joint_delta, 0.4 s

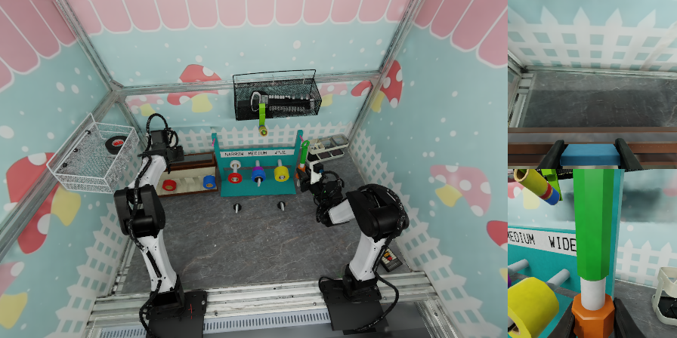R joints 8 107 32 80 -15 3, 445 -204 176, 93 37 6, 37 -93 -2, 31. L joints 6 123 106 -25 3 3, 590 364 174, 74 4 -68, 5 -100 0, 44. Camera -96 34 852, 64 -3 -77, -7 -100 -1

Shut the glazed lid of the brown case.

R505512523491505501469 L500495494505496500497
